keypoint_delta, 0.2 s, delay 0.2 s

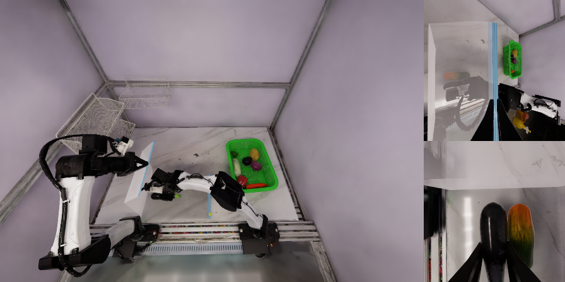R -250 846 290, -45 89 -2, 0 2 100, 35. L -272 561 322, 59 68 43, 75 -67 3, 3. Camera 911, 1 78 63, 100 -2 0

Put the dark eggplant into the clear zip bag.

R486513497491496511489495490 L501499498497502500503496500
